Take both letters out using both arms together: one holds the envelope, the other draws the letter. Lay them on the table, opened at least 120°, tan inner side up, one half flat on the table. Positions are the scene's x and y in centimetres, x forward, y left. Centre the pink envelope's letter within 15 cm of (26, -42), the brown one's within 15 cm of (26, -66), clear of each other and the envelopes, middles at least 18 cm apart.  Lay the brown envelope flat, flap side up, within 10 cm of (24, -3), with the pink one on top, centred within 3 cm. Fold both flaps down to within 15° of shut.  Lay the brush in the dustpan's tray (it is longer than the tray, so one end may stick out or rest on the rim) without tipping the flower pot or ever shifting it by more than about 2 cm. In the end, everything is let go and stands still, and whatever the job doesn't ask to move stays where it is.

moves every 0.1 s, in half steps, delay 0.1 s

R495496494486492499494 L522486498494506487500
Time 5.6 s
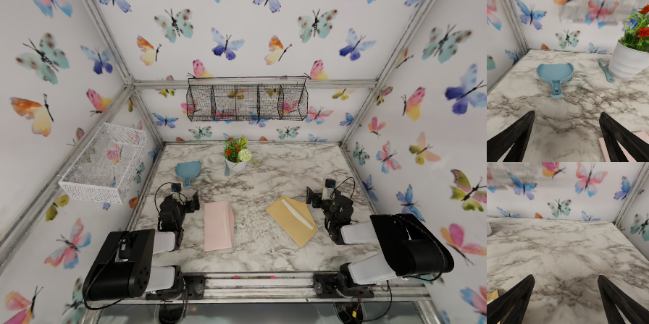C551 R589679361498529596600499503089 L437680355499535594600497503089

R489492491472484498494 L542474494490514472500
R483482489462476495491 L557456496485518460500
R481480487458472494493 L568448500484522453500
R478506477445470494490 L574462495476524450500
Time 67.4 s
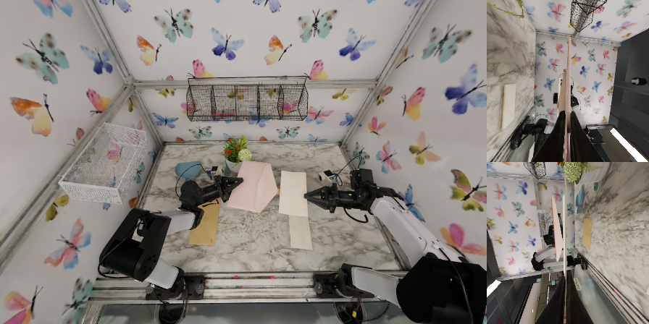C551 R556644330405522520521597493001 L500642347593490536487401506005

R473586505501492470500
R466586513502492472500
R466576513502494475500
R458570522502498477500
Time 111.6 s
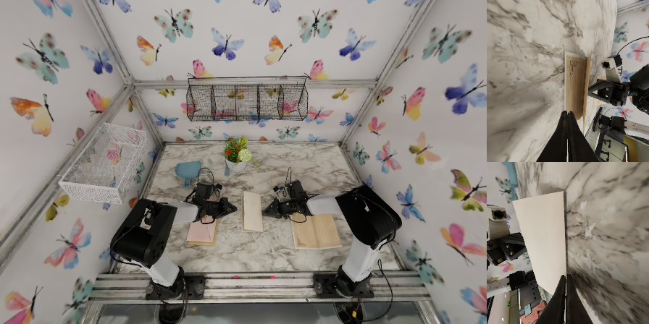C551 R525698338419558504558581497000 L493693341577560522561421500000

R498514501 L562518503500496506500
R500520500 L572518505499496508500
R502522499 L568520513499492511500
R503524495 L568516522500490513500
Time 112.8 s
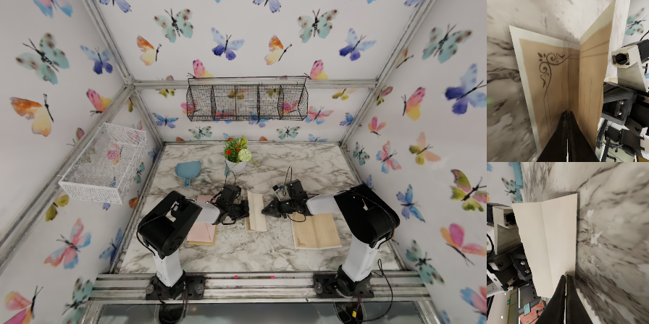C551 R524698339417556505556583499000 L513698340573565521567426498001

R537440503495494494500 L495536504496492511505
R538414502497506490500 L493540501494492515509
R532390504501514489500 L497532500494492515513
R524398501503518487500 L496534498493492516508
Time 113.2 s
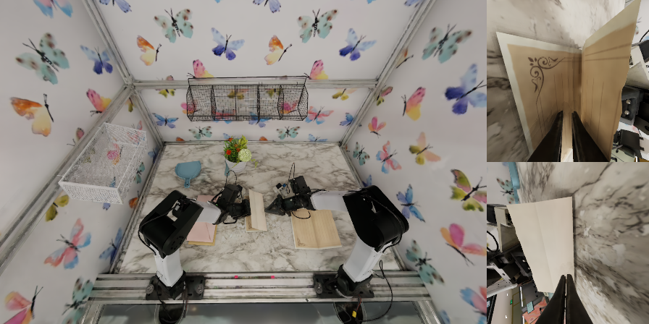C551 R529692339419559503559581495000 L515697341574563522566425496014

R525404505499526483500 L493536495491492518514
R529412504495534478500 L495532494491492518514
R529424504495534481500 L492534491490492519508
R528414505496536480500 L491536489488490523520
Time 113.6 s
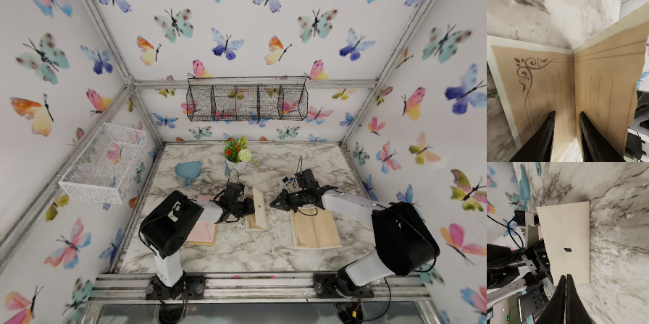C551 R532679339424564512563577489000 L517695342574563523566425495031

R529410504496538480500 L498532488488492526519
R527418504496534480500 L495536488488490529510
R534436500504518473514 L493538488487490532520
R540458495510502465509 L498532486489492533520
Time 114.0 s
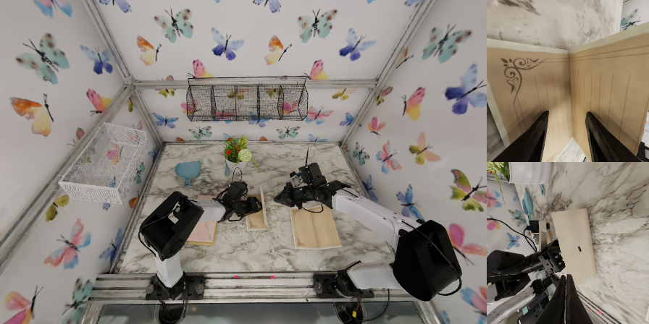C551 R535667340432571521567571479001 L520693342572566524568427495054

R546472490515490459512 L500532487488490536530
R549474487521482454500 L497534487487490537519
R551470486523478452512 L493544485489490549511
R552466488525476453509 L486554486489490559500
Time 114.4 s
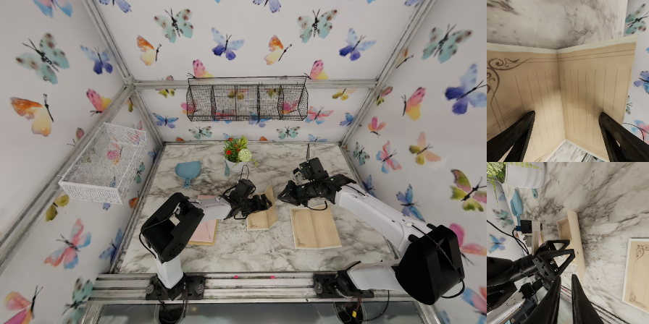C551 R540665340445581522580558484016 L524691342565572524575434495088

R553462489527474451513 L488556489492490565500
R555462488528472453508 L486556493493492569500
R555460488528472453512 L478550492494492558500
R556458489528472453508 L471542493495494544500
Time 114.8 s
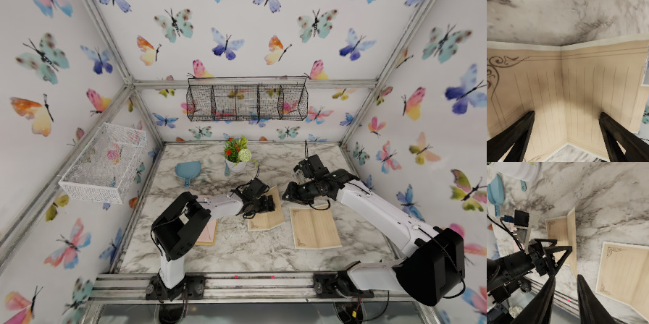C551 R546663338460589523591541499031 L527693342547585523588452498088

R555458491530474451512 L464514491495494525500
R555456493530474451509 L468486493496496511500
R556456492530474451513 L475462495497498503500
R557454496528474453508 L477438498499498496500
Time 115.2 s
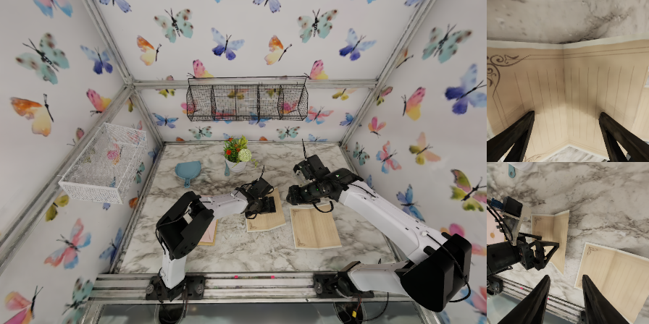C551 R552661337476593527597520516046 L525694341539589522592460499088

R546458498523482465500 L463434512509498498500
R533462501518490477500 L446440522517500504500
R521466500514496488500 L438458526519500510500
R514466501512498493500 L427472528520500515492
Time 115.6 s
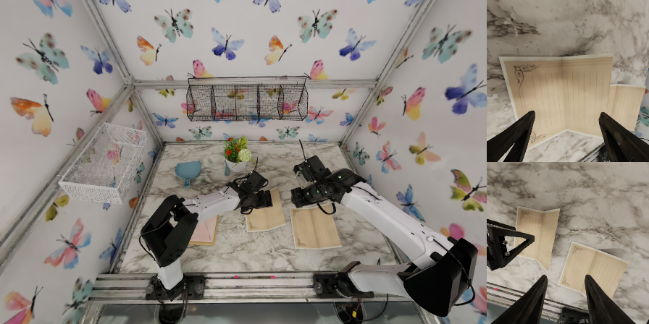C551 R557660336488594531597504526052 L521682343542587527590456499088

R510466502512498495500 L421476530521500519492
R508466501513500497500 L424478527521500519495
R506470500510500499500 L422470532524500519500
R506482500507500499500 L420468533527502519500
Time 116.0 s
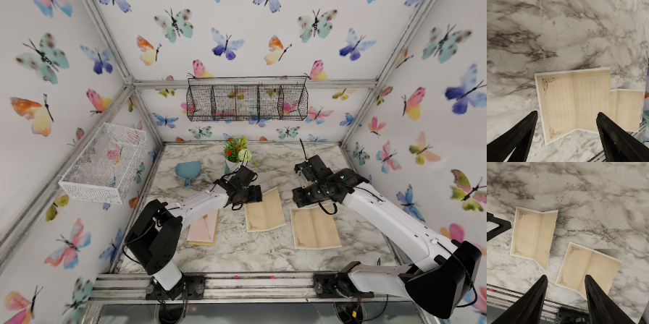C551 R558657336490593534596501527052 L510677348539585535591460495081

R501494502 L426474531524502519500
L424480537525500521492
R500504500 L424484543528500521492
R500504500 L437492537524500519500
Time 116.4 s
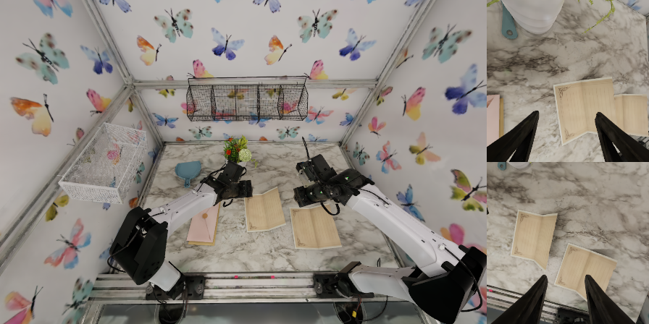C551 R559655336490592537596499527052 L498671354534582545594466490073

R500504500 L439496549530500520500
R500504500 L442498562535502517500
R500504500 L453500553531502515500
R499504498 L455508561534500516500
